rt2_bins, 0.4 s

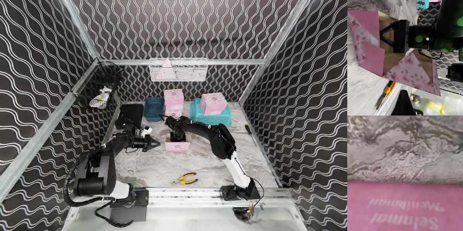R 323 31 15, -1 8 -100, -4 -100 -8, 0. L 259 150 136, 6 -94 -35, 4 -35 94, 0. Camera -60 72 799, 63 -3 -78, -5 -100 0

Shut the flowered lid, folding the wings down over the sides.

0 128 128 128 128 128 128 255 105 97 125 123 130 178 255
